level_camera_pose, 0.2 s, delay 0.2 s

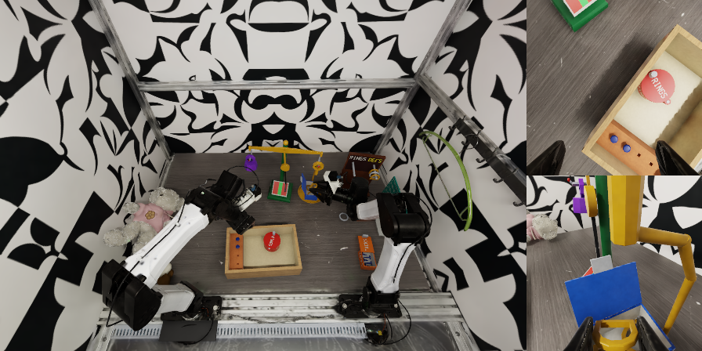R 220 782 562, -85 15 50, 50 1 86, 36. L -68 702 373, 34 90 28, 64 0 -76, 78. Camera 903, 0 78 62, 100 0 0
R555695390415515550550501586036 L483675343534590528564500424078

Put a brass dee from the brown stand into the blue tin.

R554698391415515550551501586025
